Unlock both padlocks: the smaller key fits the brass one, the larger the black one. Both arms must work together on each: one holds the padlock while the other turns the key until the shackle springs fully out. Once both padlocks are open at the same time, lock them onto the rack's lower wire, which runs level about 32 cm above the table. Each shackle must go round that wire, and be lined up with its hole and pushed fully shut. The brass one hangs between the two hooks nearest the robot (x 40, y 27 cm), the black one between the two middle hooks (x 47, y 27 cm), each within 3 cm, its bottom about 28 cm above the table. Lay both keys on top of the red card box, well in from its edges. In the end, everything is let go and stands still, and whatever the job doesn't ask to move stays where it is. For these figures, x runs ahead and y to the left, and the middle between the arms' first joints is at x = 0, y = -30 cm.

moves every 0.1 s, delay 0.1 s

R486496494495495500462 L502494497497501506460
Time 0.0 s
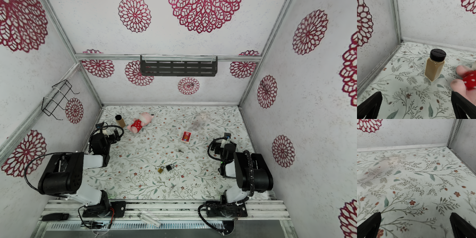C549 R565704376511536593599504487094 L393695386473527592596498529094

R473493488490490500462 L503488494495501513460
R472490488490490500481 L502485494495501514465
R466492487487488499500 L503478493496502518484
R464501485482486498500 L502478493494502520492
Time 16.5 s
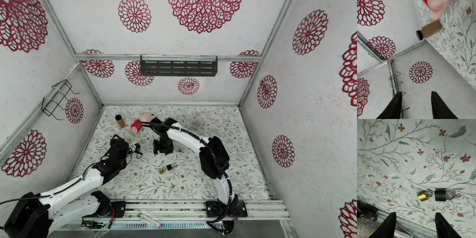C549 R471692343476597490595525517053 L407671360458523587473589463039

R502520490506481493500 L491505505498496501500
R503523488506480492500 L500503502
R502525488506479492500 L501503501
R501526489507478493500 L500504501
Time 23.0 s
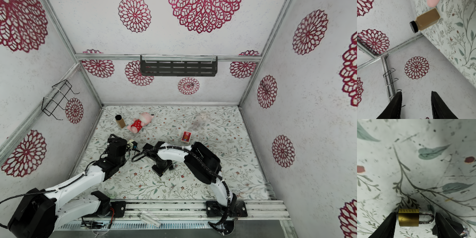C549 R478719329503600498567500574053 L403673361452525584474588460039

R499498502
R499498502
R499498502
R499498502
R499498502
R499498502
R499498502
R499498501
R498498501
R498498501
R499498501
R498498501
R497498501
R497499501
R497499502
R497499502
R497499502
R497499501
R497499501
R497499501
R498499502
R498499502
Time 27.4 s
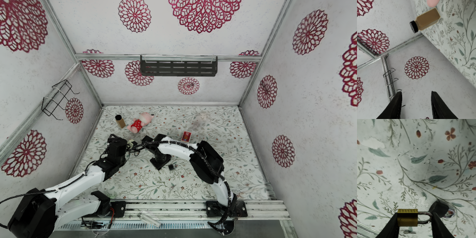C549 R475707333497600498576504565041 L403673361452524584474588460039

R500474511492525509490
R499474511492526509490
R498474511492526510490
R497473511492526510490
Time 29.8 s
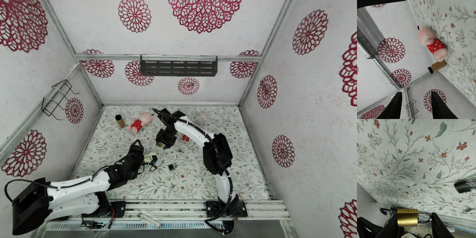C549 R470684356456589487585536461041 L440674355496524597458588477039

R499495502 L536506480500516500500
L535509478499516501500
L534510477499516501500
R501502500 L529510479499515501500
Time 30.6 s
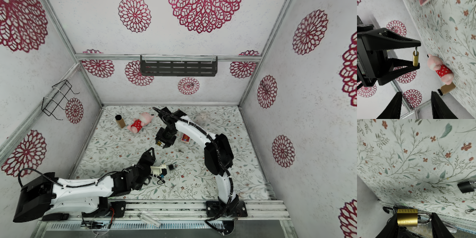C549 R469682356454588489583539461041 L459675347523524594454588489039

R500502500 L514508503500507500500
L511507506500506500500
L509505507500505500500
L508505507500504500500
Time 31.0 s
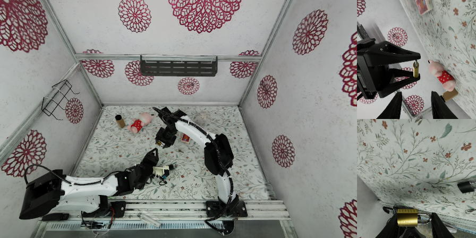C549 R469682357454588489583539461041 L463678348527525593453588490039

L508505506500504500500
L509504507500505500500
L508501506501504500500
L507499503501504499500
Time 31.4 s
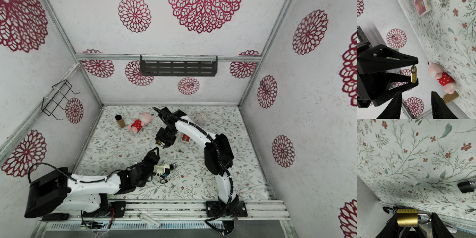C549 R469682357454588489583539461041 L464679350527525593452587490039

L507498501501504499500
L506498500501504499500
L505499500500503499500
L504499500
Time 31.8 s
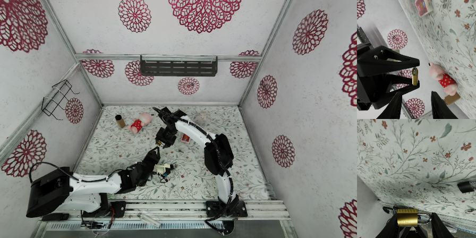C549 R469682356454588489583539461041 L465679351529525593453588491039

L503500500
L502500500
hold
R500502500
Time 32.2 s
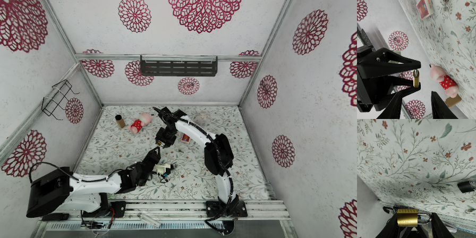C549 R469681356454588489583539461041 L466679351531525592453588492039

R500502500
R500502500
R500502500
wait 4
L503499505501501499500
L506498509501502497500
L507499513501502498500
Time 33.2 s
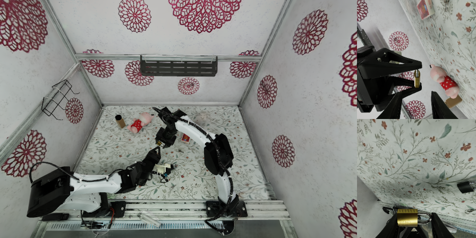C549 R469682357454588489584539461041 L466679352531525592453588492039

L508498513502502498500
L509497513502502498500
L509495513502501498500
L509493513502501497500
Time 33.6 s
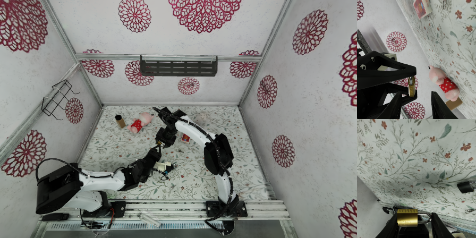C549 R469682357454588489584539461041 L466682356530526592452587492039

L509492512502502497500
L508493508502502497500
L507493507501502498500
L507493507
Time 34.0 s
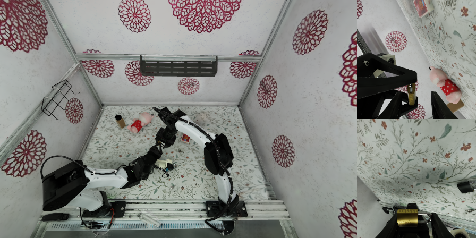C549 R469682357454588489584539461041 L467683359530525592452587492039

L506493507
L504495507
L502495507501500499500
L501494507
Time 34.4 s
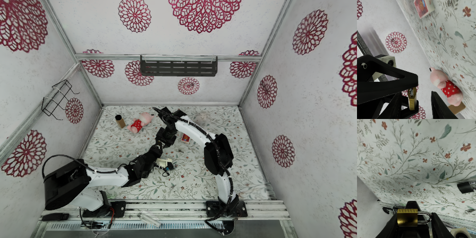C549 R469682357454588490584539461041 L468683361531526592452587492039

L501493506
L501493505
R501500498 L502493504
R501500498 L502493504
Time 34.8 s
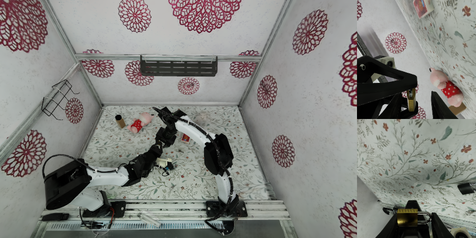C549 R469682357454588490583539461041 L468683361531526591452587492039

R501500497 L501492504
R501500498 L501492504
R501500498 L501492504
R501500498 L501492504
R501500498 L501493503
R501501497 L500494502
R501501497 L500495501
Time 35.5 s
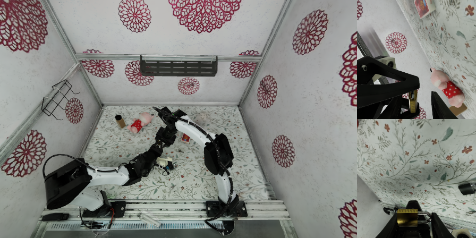C549 R469682358453588491583540461041 L468683362531526591452587492039

R501501497 L500496501
R502501498 L500496501
R502501498 L500496501
R502501498 L500496501
R502502498 L500496501
R502502499 L500497501
R502502499 L500497501
R502502499 L500497501
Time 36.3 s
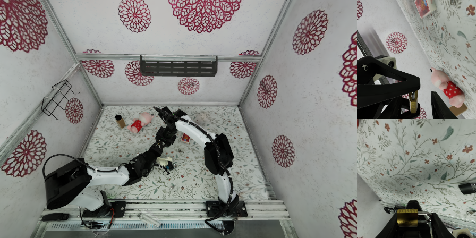C549 R469681358453588490583540461041 L468682362531526591452587492039

R502501499 L500497501
R502502499 L500497501
R502502499 L500497501
R502502499 L500497501
R502501499 L500497501
R502501499 L500497501
R502502499 L499497501501499499461
R502501499 L500497500501499499461
R502502498 L496504499500499501484
R501503498 L497502499500499500489
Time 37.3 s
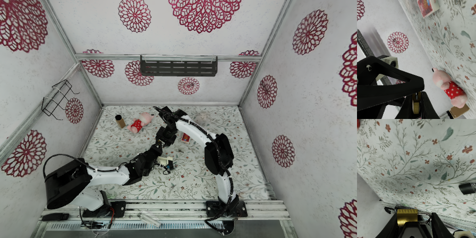C549 R469681358453588491583540461041 L469681363532525592453588493011

R501503498 L497502499500499500489
R502503498 L497502499500499500489
R502503498 L497502499
R501503498 L497502499
R501503498499500499521 L497502499
R502502499499500499521 L497502499
R502502499499500499519 L497502499
R498499502 L500505498
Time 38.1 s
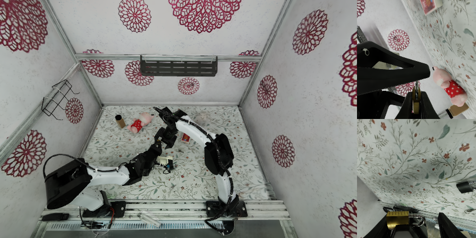C549 R470682357454588489583539460061 L468680363530523593454589493011

R498499503 L500505498498501502490
R499499503 L500505498498501502490
R501495503 L500505498498501502490
R503491504 L500505498498501502490
R507483504 L500505498498501502490
R510476504 L500505498498501502490
R514465505 L497503491498501502490
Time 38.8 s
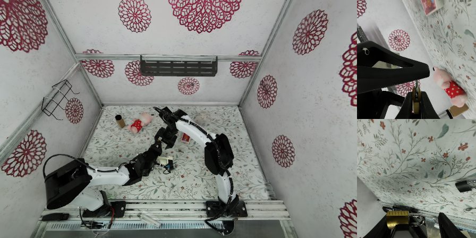C549 R471681356455588488584538461061 L468680362531522592455589494011

R519457508 L493502483497501502490
R524466504505494502467 L486503480493501501490
R526480499509487501467 L480507481489500500490
R523489494513479502483 L484509486484503497490
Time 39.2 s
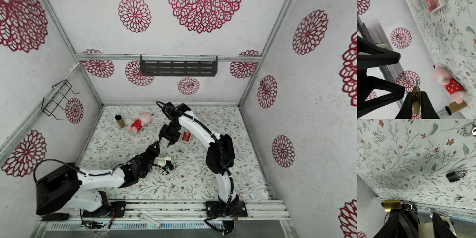C549 R477674355458589484586534462037 L465677359531521593458591493011

R519488492517475504500 L487513491479505495490
R516486495519473506500 L491517494474506493490
R516486498520473506500 L497516495471507491490
R515488500520473506500 L502511494470507488490
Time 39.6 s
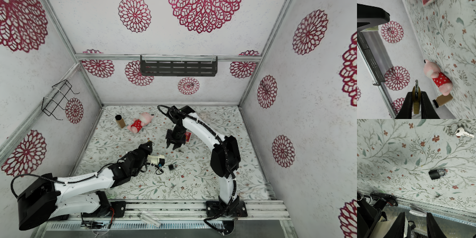C549 R486676347465592479594532485029 L456677359528532590466591478011

R515491500520473506500 L503509492470507487490
R513493500519473506500 L504510490469506486490
R512493500519473507500 L504510489469505486490
R510493502519473507500 L505509488469503486490
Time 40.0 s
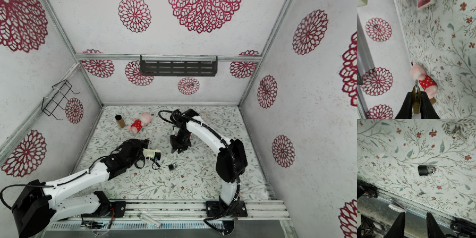C549 R493678340472593479594532514029 L452677361531549582479587456011

R508494502519472507500 L506508488469502486490
R505495503519472507500 L507509488469501486490
R504497502518472507500 L507511488468501486490
R501499501518472507500 L508511487468500486490
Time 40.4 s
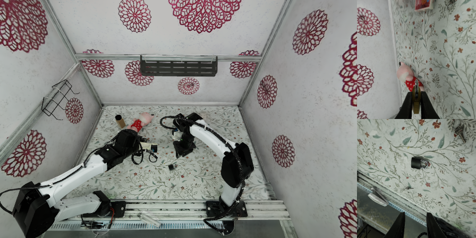C549 R501680334478595479587529540029 L449677362533562571494577436011

R499500501518472507500 L509509486468499486490
R496500501517471507500 L511508486468498486490
R494501501517471507500 L511507486469497486490
R492502501516471507500 L511507485469496486490
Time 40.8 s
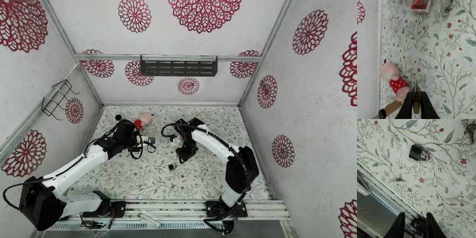C549 R506684328484597480572526564028 L448678362535573558508559420011

R491504501516471507500 L512506484469495486490
R488504501516471508500 L514505485468494486490
R487505501515472508500 L515504485468494486490
R485506501515472508500 L516504484468493486490
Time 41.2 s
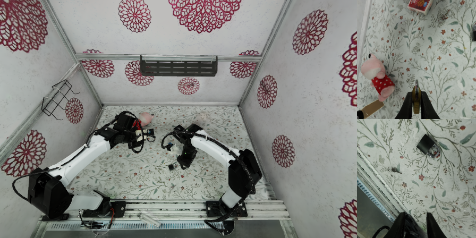C549 R509688323490598481551521583028 L448678362537581545524539411011

R483507502514472508500 L517504483468492486490
R481508501514472507500 L518503482468492486490
R479508502514472508500 L519502483468491487490
R477509501513472508500 L520502483468491487490
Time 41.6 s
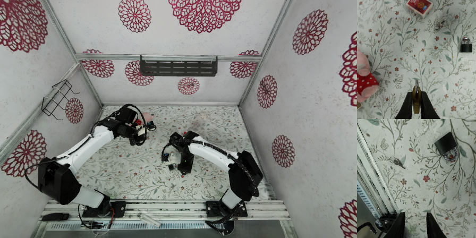C549 R510694318496599484525517595028 L450677361540586532539516409011

R476509501512473508500 L521502483468490487490
R474510501512473508500 L522501482467489487490
R473511500511473507500 L523501482467489487490
R472514499510473507500 L524500482467489487490
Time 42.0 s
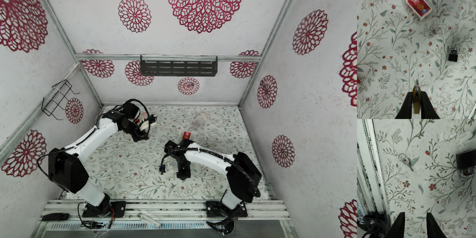C549 R509699314501599488496512599028 L454677361543588519552493415011

R470516499509473506500 L524499482467488487490
R471517499508475505500 L524499481468489487490
R471516501508478506500 L523498481470490488490
R473512502507482506500 L522498481473492489490
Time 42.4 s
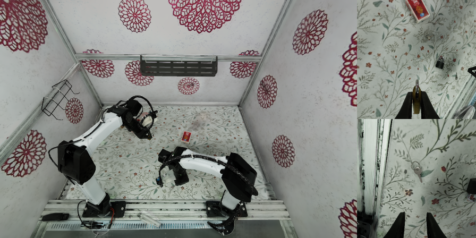C549 R506704311505600493469508595028 L459676361548587508563472427011

R477507506506488507500 L518498482478496491490
R477506506505490507500 L517498482480497491490
R479505505504491507500 L517498482481498492490
R479507503504491506500 L517499483481498492490
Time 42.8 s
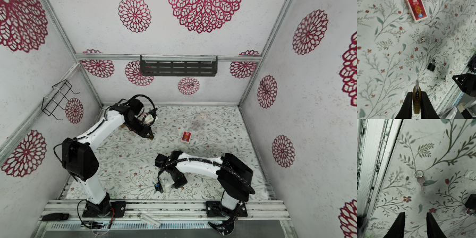C549 R505707311506600496456506590028 L462675360551586502568461437011

R479507502504491506500 L517499484482499492490
R479507503504491506500 L518499484482499491490
R479506503504492506500 L518498483482499491490
R480505504503494506500 L516498484484500492490
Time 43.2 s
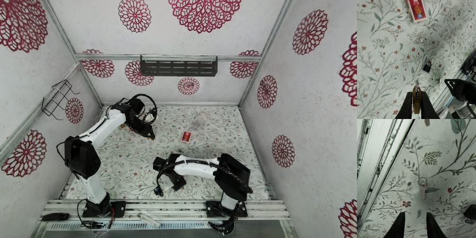C549 R503709310507600498448506585028 L464674360553585499570456444011

R481503505503496506500 L514498483486502493490
R482501506503498507500 L513499483487503493490
R483500506503499507500 L513499483488504493490
R483500506502500507500 L513499484488504494490
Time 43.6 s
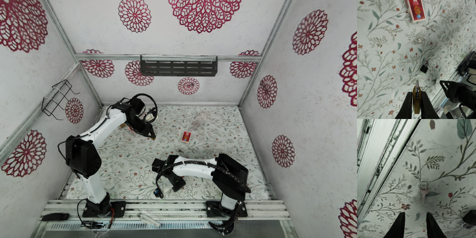C549 R503710310508600498445506583028 L465674360554584497571452448011

R483500506502500507500 L511499485490504494490
R485499505502500506500 L508498487493503495490
R488499504501500505500 L506496490495502496490
R492499503501500503500 L504497493498502497490
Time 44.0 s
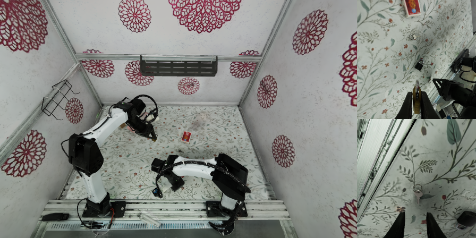C549 R500710311504600500444502583028 L466674358556582489569446452011

R495499501 L503498496
R497498501 L502499499
R498498500
R498498500
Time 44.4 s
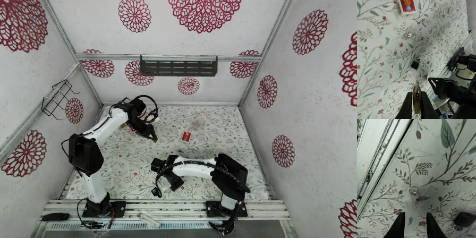C549 R499711311503600501444501583028 L467673356558580487567444452011

R498498500
hold
hold
hold
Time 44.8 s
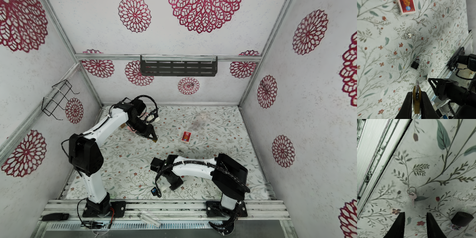C549 R498710311502600501444500583028 L467673356558580487567444452011

R502500499
hold
hold
hold
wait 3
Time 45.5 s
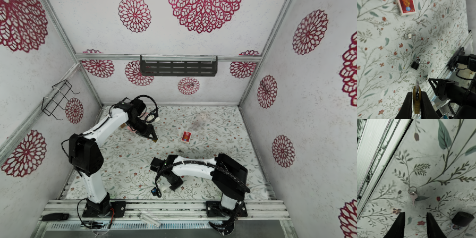C549 R499710311502600501444501583028 L468673356558580487567444451011

hold
R497505499500501502500
R494510498501501503500
R494514496
R497517495500502501500
R500518496
R501516498
